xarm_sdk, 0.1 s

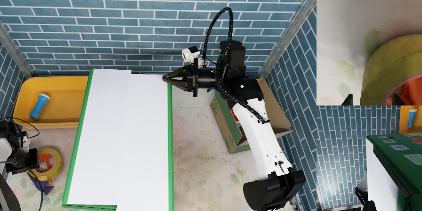R 421 -51 417, 13 98 -17, -1 -17 -99, 0. L 278 447 47, 1 4 -100, 27 -96 -4, 44. Camera -5 5 963, 52 -5 -85, -2 -100 4
right.set_servo_cartesian([421.1, -51.2, 417.1, -99.7, -0.5, -7.3])
right.set_gripper_position(0)
left.set_servo_cartesian([278.4, 446.5, 47.1, -177.9, -1.0, 15.9])
left.set_gripper_position(402)

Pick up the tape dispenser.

right.set_servo_cartesian([421.1, -51.2, 416.9, -99.7, -0.5, -7.3])
left.set_servo_cartesian([281.8, 448.8, 41.0, -177.7, -1.5, 14.5])
left.set_gripper_position(406)
